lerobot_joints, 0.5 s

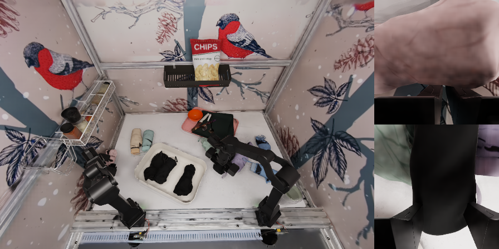R joints 36 101 69 -57 0 80, 251 -120 52, 0 0 -100, -69 -72 0, 38. L joints 44 94 45 -14 -12 140, 228 579 30, 18 47 -86, -98 8 -15, 3. Camera -131 62 875, 65 0 -76, -1 -100 -1
{"right_j1.pos": 36.1, "right_j2.pos": 101.5, "right_j3.pos": 68.8, "right_j4.pos": -57.3, "right_j5.pos": 0.0, "right_j6.pos": 79.8, "right_grip.pos": 44, "left_j1.pos": 44.0, "left_j2.pos": 93.7, "left_j3.pos": 45.3, "left_j4.pos": -14.0, "left_j5.pos": -12.4, "left_j6.pos": 139.7, "left_grip.pos": 4}

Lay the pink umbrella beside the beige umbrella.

{"right_j1.pos": 49.5, "right_j2.pos": 103.6, "right_j3.pos": 93.0, "right_j4.pos": -75.1, "right_j5.pos": -1.2, "right_j6.pos": 87.6, "right_grip.pos": 12, "left_j1.pos": 38.3, "left_j2.pos": 93.5, "left_j3.pos": 48.8, "left_j4.pos": -26.9, "left_j5.pos": -11.2, "left_j6.pos": 132.9, "left_grip.pos": 6}
